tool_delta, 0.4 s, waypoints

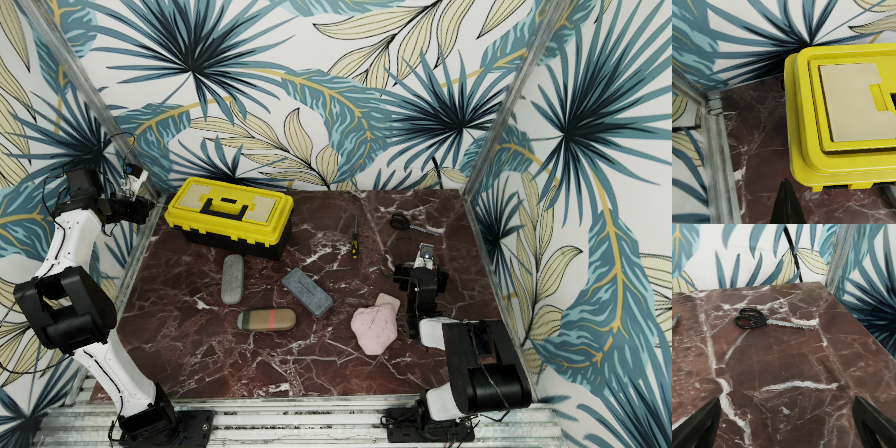R 243 819 470, 24 37 90, 97 -6 -23, 95. L -518 716 599, 19 69 70, 96 2 -28, 0. Camera 925, 0 80 60, 100 0 0

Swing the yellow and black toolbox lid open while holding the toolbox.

L516480533494496502500
